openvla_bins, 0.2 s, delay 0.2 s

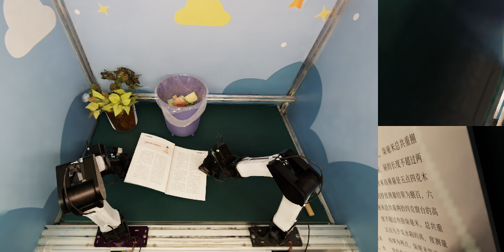R 60 209 946, -62 22 75, 64 70 32, 0. L -253 181 918, 65 2 76, 47 -80 -38, 0. Camera 872, 4 -64 -77

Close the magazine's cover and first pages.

128 128 128 128 128 128 0 141 117 113 127 129 128 0
